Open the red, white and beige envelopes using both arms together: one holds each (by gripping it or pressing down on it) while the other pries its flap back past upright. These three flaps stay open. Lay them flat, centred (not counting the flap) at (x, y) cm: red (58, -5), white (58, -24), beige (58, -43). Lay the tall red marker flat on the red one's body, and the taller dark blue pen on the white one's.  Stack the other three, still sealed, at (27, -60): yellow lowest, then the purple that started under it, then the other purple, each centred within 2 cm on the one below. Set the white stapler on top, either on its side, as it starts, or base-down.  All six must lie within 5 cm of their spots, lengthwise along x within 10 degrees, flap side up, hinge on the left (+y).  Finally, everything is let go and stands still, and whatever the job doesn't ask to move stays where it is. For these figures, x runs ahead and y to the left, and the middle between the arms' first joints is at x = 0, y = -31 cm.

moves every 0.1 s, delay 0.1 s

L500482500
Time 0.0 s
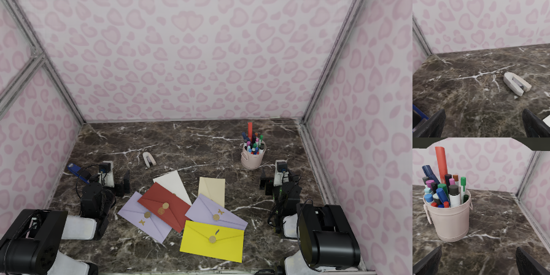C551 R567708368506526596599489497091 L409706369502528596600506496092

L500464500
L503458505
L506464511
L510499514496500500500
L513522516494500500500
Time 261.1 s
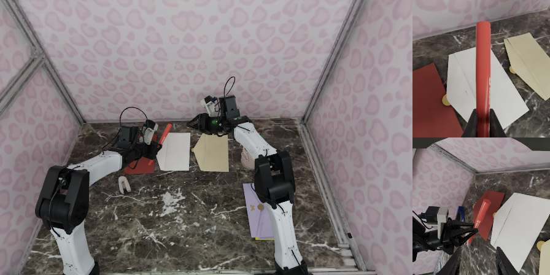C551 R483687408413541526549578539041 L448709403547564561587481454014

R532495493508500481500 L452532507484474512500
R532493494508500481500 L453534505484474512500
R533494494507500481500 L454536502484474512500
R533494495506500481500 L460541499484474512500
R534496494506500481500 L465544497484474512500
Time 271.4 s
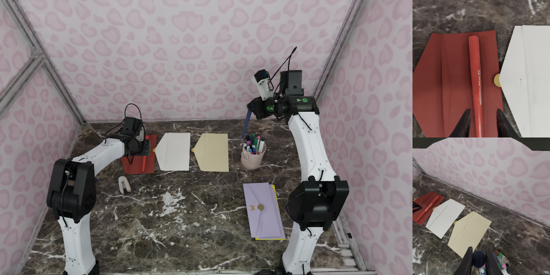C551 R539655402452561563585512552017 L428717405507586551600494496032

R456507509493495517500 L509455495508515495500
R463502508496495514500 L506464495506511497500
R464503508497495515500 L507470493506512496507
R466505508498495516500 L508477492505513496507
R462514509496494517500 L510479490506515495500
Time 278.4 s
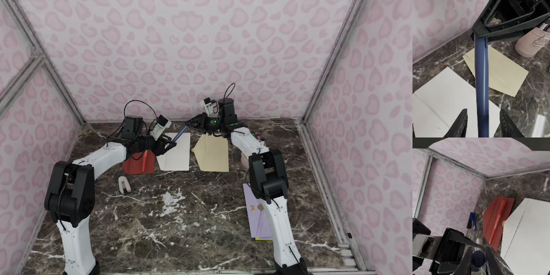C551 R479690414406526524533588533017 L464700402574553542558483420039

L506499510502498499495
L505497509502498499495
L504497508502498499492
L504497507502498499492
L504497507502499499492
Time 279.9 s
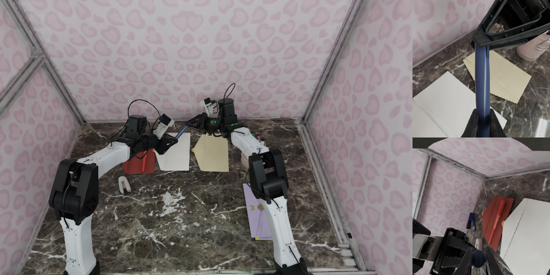C551 R479691414407527524534588533017 L467701405574552543558483421014

hold
hold
R500500499500500500525
R500500499500500500525
R500499500500500500515
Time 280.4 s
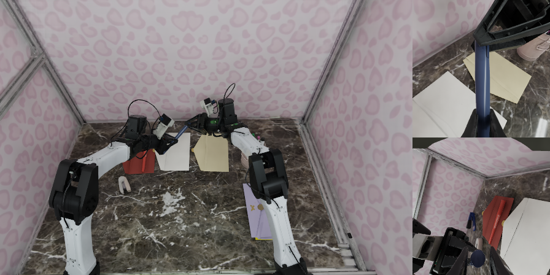C551 R479691413407527524533588533033 L467701405574552543558483421014

R500497501
R500497501
R500497501
R514493498
R528489494
R531479483499501495500
R532461477500501491500
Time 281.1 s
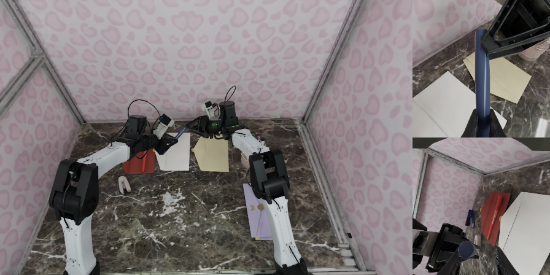C551 R482694411407529522534589529041 L467701405574552543558483420014

R524453477502501490500 L499498500
R520457470501501486500 L499506503497493503500
R522469466498501483500 L498514506494486506500
R518482474498502485500 L498513506495487505500
R519497473497502485495 L499518505493485506500
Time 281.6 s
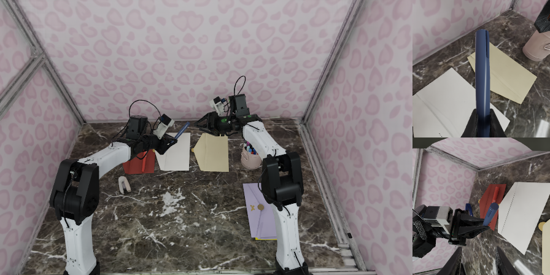C551 R491683402411541521546585526041 L466703406569555547564483425014

R520510471497502484495 L499522506491483507500
R519513473497502485500 L497522505491484506500
R521516471497502484494 L496525505490482507500
R523515470498502483495 L495527505489480508500
R520510473499501485500 L495523504491483507500
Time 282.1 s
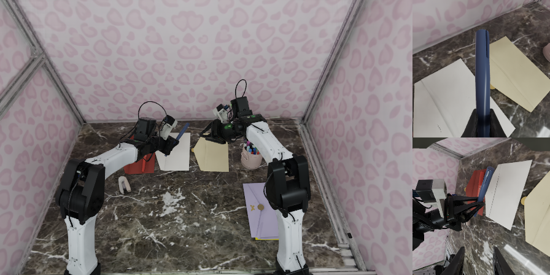C551 R497688392420557519560578520033 L466708408556563554578484439014

R521509472499501484494 L495524503490482508500
R523511470499501483495 L493527503489480509500
R520510473498501485495 L493523503490483507500
R521512471498501484494 L493526500490482508500
R522513470498501482495 L492529499488480509500
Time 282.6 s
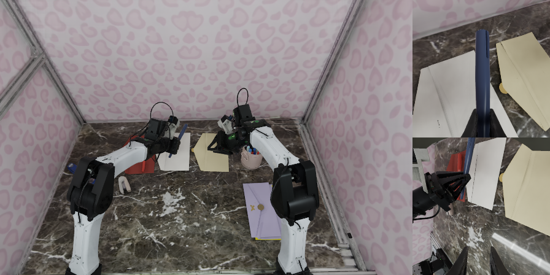C551 R505694382431571516573567516026 L466715411539572557589486457014

R518511472498501485495 L493525499490483508500
R519511470498501484494 L493527498489482509500
R522512468497501483494 L491529495488480510500
R519510472497501485495 L491525496490482508500
R521511471497501484494 L490528492489481509500
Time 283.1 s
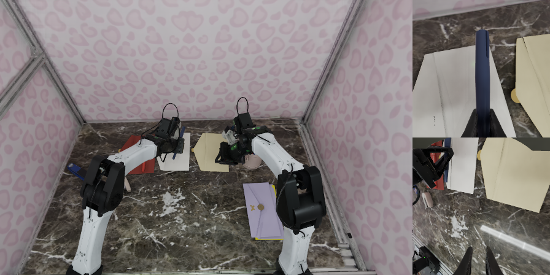C551 R511701372445582512583554512016 L466722414522579557597490477014

R523514469497501482494 L488531490487479510500
R520511471497500484500 L489526492489482509500
R521511470497500483495 L489525489491488508500
R523513469497501482500 L488524485493493507500
R521511471497501485500 L490518489495495505500
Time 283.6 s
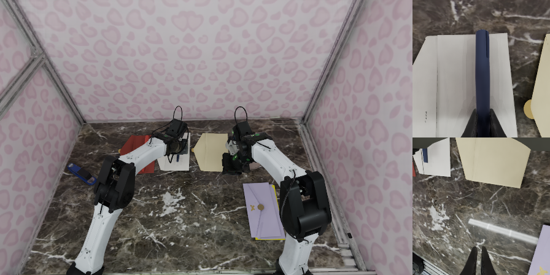C551 R518707362460591508591539509005 L466729414507585553600495495014

R523512470496501484496 L492517491496497504500
R525513469496502482500 L493519490496498504500
R522510472497501484500 L493519490496498504500
R523511469496502483500 L493519490496498504500
R525512468496503482500 L493517491496498504500
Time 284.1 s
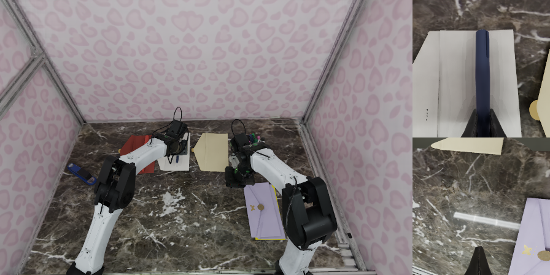C551 R524713351476597503597523508000 L465730413506585552600495497014

R523510472496503485507 L494516491496499504500
R523514472496503484500 L494515491496499504514
R524517473497503484500 L495514492496499504500
R523518473497503484500 L496510494497499503496
R517509483499502488500 L498505495498500502506
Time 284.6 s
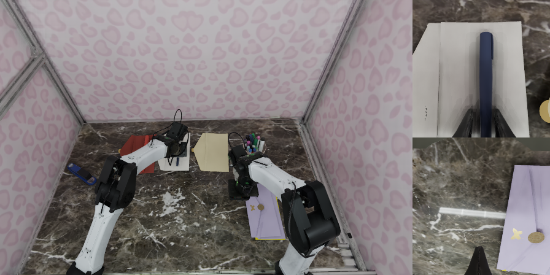C551 R530721340492600496599508506000 L464733412504586551600497498024

R511500494501502492500 L498503496498500501511
R508496499502502495500 L499503496498500501509
R506496498502502496500 L500503496
R506496497502501496500 L500503496
R506496497501501497500 L500503496
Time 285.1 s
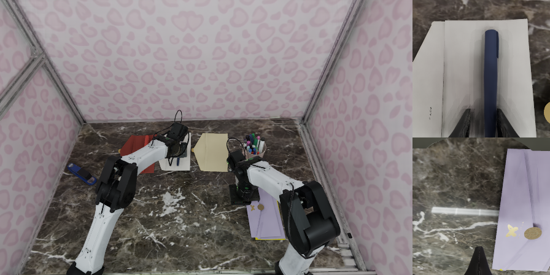C551 R533723338498600495600502505000 L463733412502586551600499499032

R505496497501501497500 L500500496
R504498497 L500497496
R503500496 L500489496
R502501496 L500483496
R501500497 L501477497
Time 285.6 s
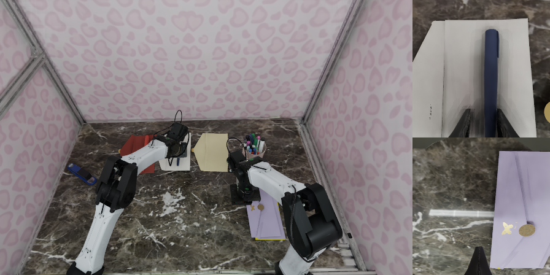C551 R534722338501600497600500504000 L463733412501586550600499499032

L501475499
L503472502
L504469505503501498500
L505466508505501497500
L506463511507500496500
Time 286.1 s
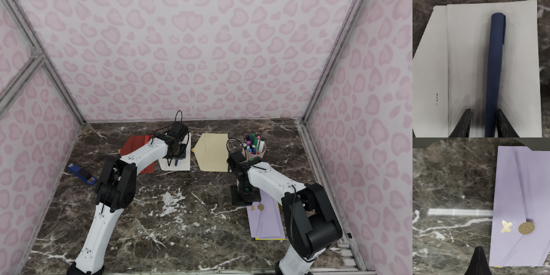C551 R534722337501600496600499504000 L462733408499590544600502498032

L506461512508500496500
L507461514508500496500
L507461515509500496500
L507462515509500495500
L506467513508500496500
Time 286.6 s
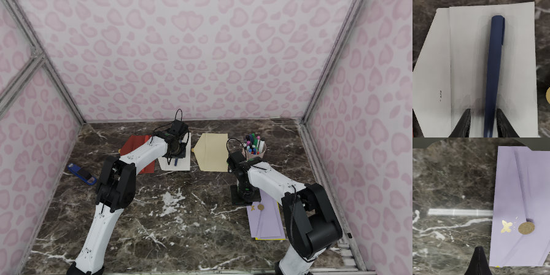C551 R534722337501600496600499504000 L462731408498590543600502498032

L506467513508500496500
L507467513509500496500
L506469513509500496500
L505475510507500496500
L504480508506500497500
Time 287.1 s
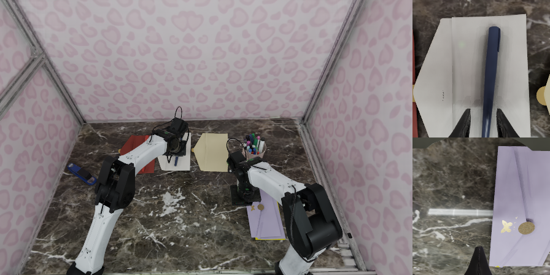C551 R534722337501600496600499504000 L463727409500589546600501498032

L502489506504500498500
L501497503
L500502501
L499504499
L499504499
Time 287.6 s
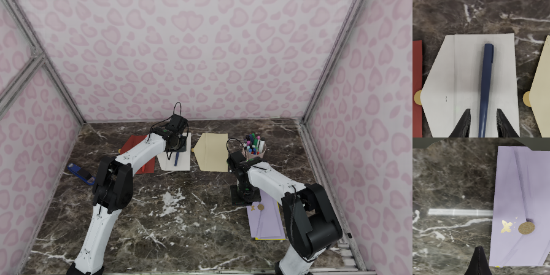C551 R534722337501600496600499504000 L464722412502586550600498498032

L499504498
L499504498
L499504498
L499504498
L499504498
L499504498
L499503498
L499503499
L500502499
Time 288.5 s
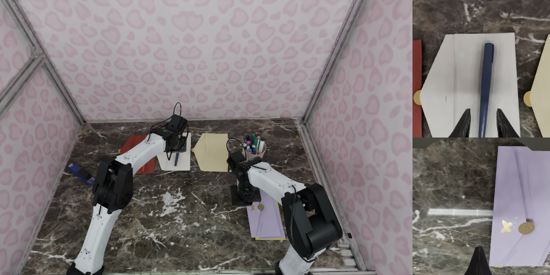C551 R534722337501600496600499504000 L464722411502587550600498498032

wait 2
R502512500 L492490494498498500500
R505524500 L485478488497496500500
R508535499 L478466482496494499500
R508532498 L483467485497495499500
R506526499 L479465485497494499506
R505521501 L473469483496493499506
